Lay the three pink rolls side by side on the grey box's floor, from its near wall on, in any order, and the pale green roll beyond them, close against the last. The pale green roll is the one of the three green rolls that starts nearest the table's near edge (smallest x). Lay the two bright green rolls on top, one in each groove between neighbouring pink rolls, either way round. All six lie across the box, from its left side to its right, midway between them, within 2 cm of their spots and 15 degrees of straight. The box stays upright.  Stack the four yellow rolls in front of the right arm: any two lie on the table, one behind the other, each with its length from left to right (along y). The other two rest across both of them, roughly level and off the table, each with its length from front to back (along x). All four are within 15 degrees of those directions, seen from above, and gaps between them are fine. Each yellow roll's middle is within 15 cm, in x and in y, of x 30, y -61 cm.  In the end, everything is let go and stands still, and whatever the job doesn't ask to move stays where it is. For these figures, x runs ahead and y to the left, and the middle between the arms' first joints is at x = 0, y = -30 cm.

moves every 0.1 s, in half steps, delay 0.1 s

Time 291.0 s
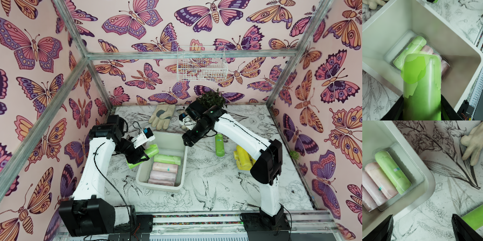C550 R511678366473594518573508568076 L459667337552585510544484412042

R641526564515586494500 L572508464505576511490
R635532571519586495500 L572510464505576511490
R633534573521586495500 L558542458505566511490
R631530577525584495500 L547572454503556508490
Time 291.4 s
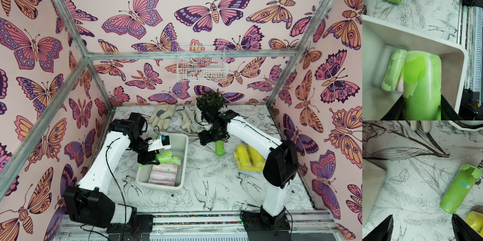C550 R535689370490597522595502532076 L473669333549587492506488401042

R605514569525570495500 L520604458503536506490
R584500562525558497500 L503620466503520505490
R545480551524536499500 L496610485508508501490
R523474538522520499500 L500596502512506500490
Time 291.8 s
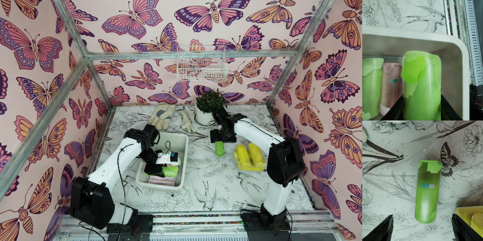C550 R551697376502597526600498499076 L477685324543588479488483402042

R512470530518512499500 L502572514514504498490
R509470525516508498500 L504558515512504498490
R509468523516506498500 L502548512508502499490
R509468523516504498500 L501544508506502501490
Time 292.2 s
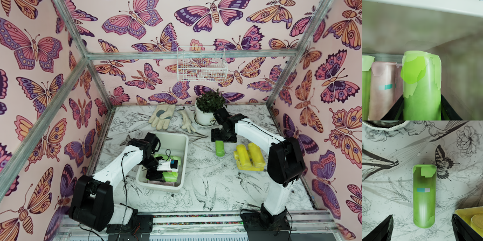C550 R552698377503596528600498494076 L477697324544588483488487402042

R507470521514504498500 L497532504
R506476515510502497500 L496522499
R503486510506502499500 L496512497
R501492508 L495512493
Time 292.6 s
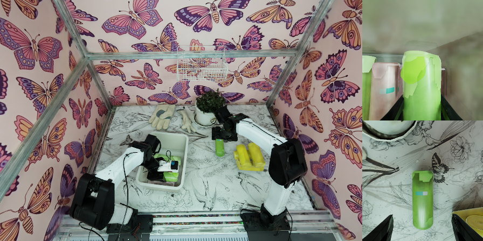C550 R553695379505594533600497492076 L477700326545588486488490401041

R499494506 L493512491
R497494504 L493512489495502503490
R498498502 L495508491495502503490
L497506494
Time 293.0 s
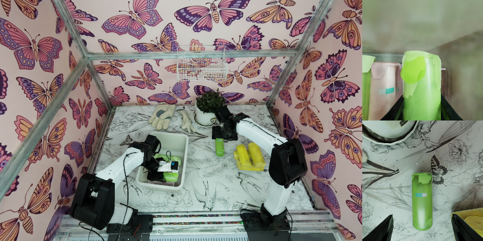C550 R554694380505594534600497492076 L477701325545588486488490401041

L497502495
L499500496
L499500496
L499500496
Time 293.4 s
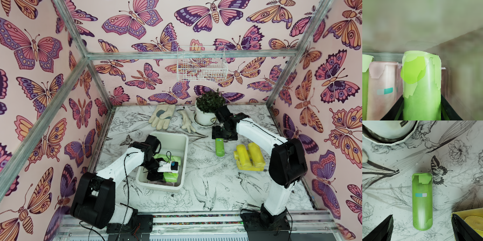C550 R553694380505594534600497492076 L477702325544589485487490401041

L499500496
hold
hold
hold
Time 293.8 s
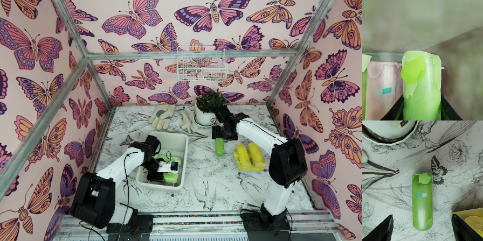C550 R553694380505594534600497492076 L477702325544589484487489401041

hold
hold
R498520500 L501500496500500500515
R500542498 L499500490500500500515
R501572496 L499500490500500500511
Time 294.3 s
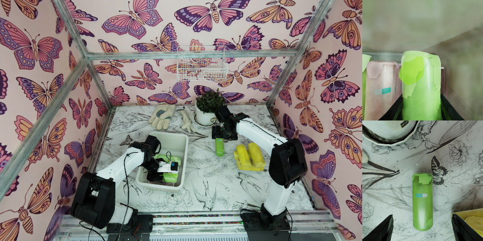C550 R553694381505594535600498492076 L477702325543589484487489402049

R503600490 L499498492
R501602492 L502470498
R498598500 L504446503
R498592502 L507406509505498497500
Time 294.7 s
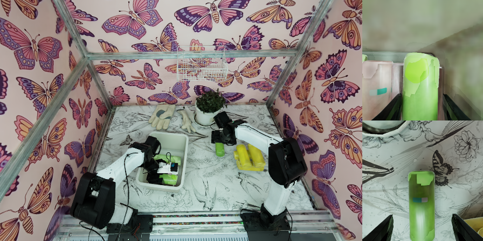C550 R554704379505593535600498492076 L476702323543589482487487402055

R500586500 L510376516506498497500
R500564498 L506354515507494495500
R501548494 L503346510503490494500
R503536492 L466364509499474494506
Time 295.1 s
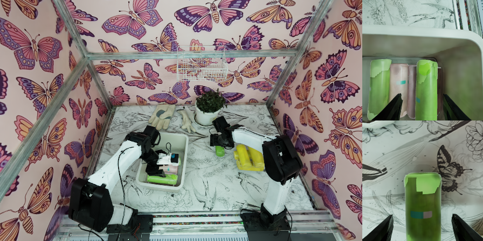C550 R553712380504593536600499491076 L478683329545589488487493401055

R506534489494498497500 L434384513495462493506
R506536485492500497500 L393432515491446495513
R506536483490498497500 L374464519491440495510
R506532485490498497500 L368484520493440493514
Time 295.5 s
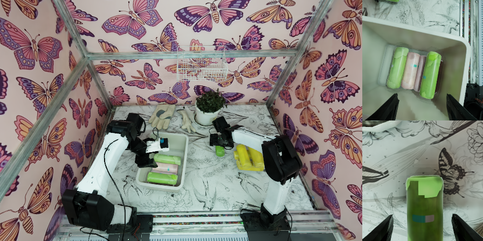C550 R553713381504593537600500491076 L466668334548588498509493401067

R503522490494500497500 L369490524497442492509
R503510494 L377492529501446492513
L382494534501448492509
L406494533503460494508
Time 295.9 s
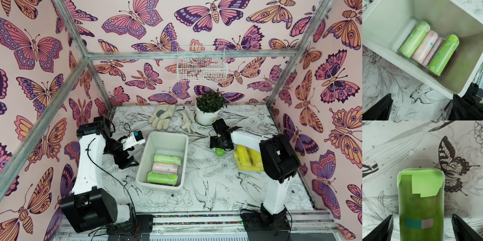C550 R554716379505594534600498491076 L445668337547587511541489409082

L427490528505468495500
L465488519506484497500
L486486516508492497500
L496486514508498497500
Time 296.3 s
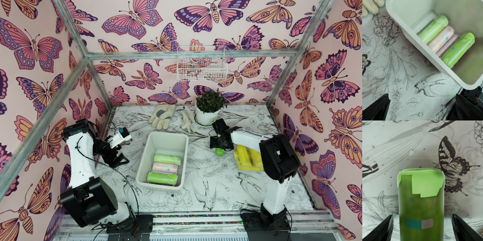C550 R554716379505594534600498491076 L432669340546587518558486420090

L498486514508498497500
L498486514508498499500
L496486514508498499500
L496488512506498499500
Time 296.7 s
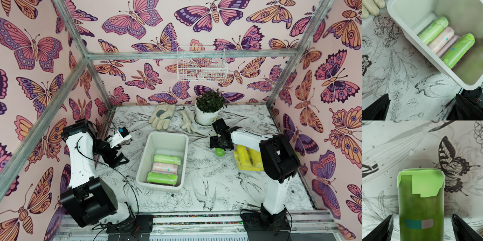C550 R554716379505594534600498491076 L432669341546587519558487420090

L497492508
L499498504
hold
hold
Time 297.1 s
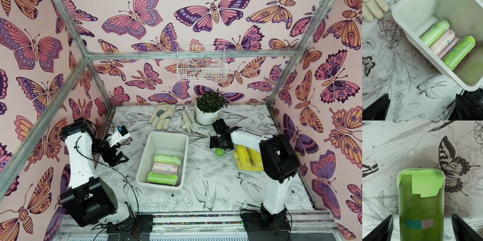C550 R554716379505594534600498491076 L431667342547586521558488420090

hold
hold
hold
R500500500500500500460
R500500500500500500460
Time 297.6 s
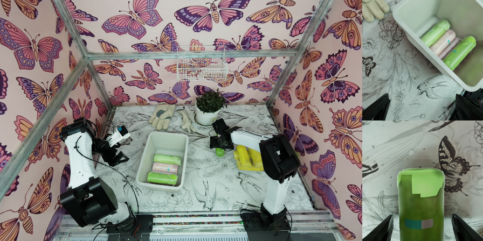C550 R554716379505594534600498491076 L431667342547586522559489420090

R500498500500500500462
R500498500500500500477
R500498500500500500480
R500500500500500500480
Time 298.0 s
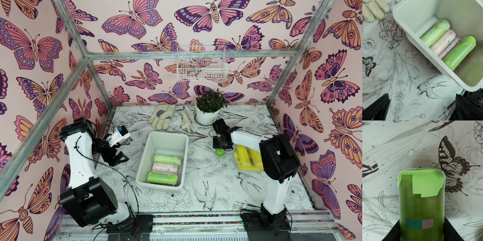C550 R554716379505594534600498491041 L431667342547586522559489420090

R500500500500500500480
R500472500
R500446500
R485404494500488500490
R467364493506478503490
R436342483509458505490
R412342466509440507490
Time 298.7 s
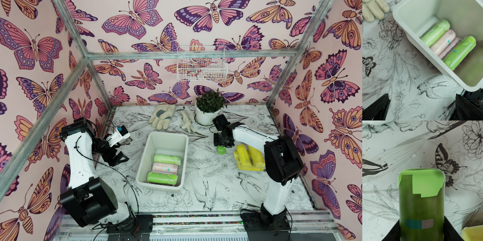C550 R553705379504594534600497495041 L431667342547586522559489420090

R396356449505426505490
R393368443502422502490
R391380440502420502490
R387384438503418505490
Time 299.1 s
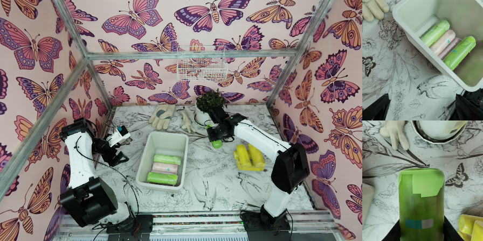C550 R537683375489592538596500528041 L431667342547586522558488420090

R375414428501416504490
R363440422499416504490
R352478419497416504490
R348508420495418503490
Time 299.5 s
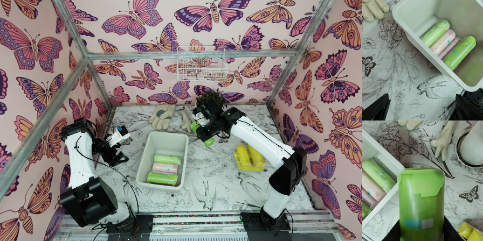C550 R518668366472590534578500563041 L431667342547586522558488420090

R347520422495420505490
R345512426499420508490
R341506425500422512490
R341504423500422512490
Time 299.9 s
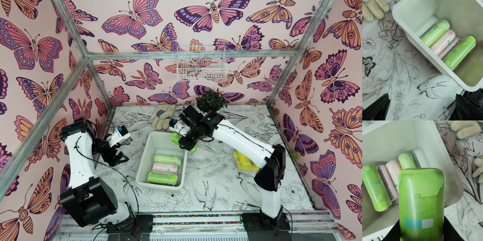C550 R499671356463591521552502585041 L431667342547586521558488420090

R375542428494436503490
R408580437487448494490
R455616447482468483490
R477626462481482479490
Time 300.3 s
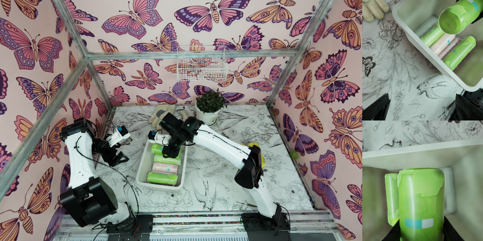C550 R477679346458591505521504598041 L431667342547586521558488420090

R486612472486488488490
R485600478491492495490
R482580481496492501490
R474556486499494508490
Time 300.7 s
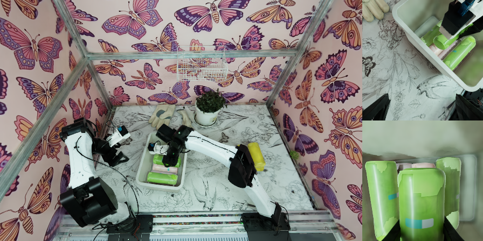C550 R478697343469595497518509598041 L431667342547586521558488420090

R468536483501494510490
R467524477500494512490
R471510478501494510490
R474500480501494508490
